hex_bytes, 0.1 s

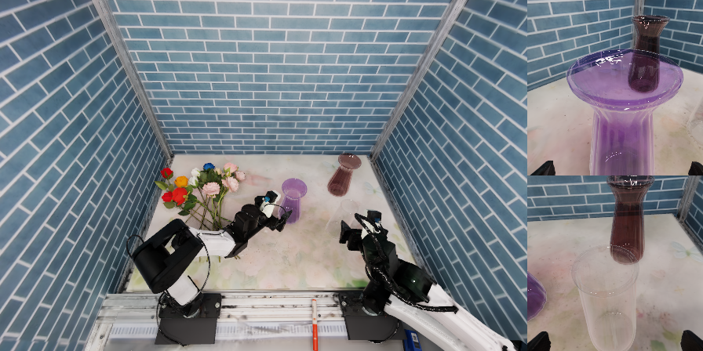R 335 678 358, 4 35 93, 100 2 -6, 92. L 72 703 452, 69 19 70, 71 -1 -70, 92. Camera 876, 1 76 65, 100 -1 0

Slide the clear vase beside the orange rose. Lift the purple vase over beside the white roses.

7F680F83D7EC7FC7FE00D7FE804866800800800002
